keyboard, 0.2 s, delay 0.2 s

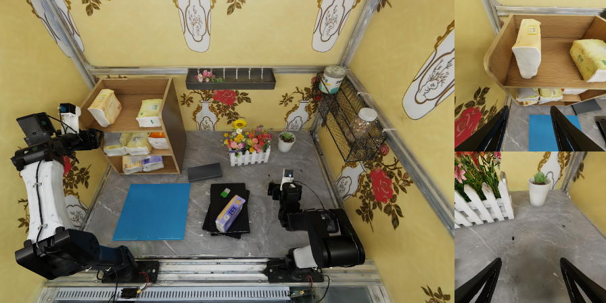R 246 812 481, 12 44 89, 99 -1 -12, 89. L -492 511 508, -1 52 85, 100 -1 2, 63. Camera 882, -1 77 64, 100 1 0

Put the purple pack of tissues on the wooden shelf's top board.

L> d14 f6 s13 e1 z25
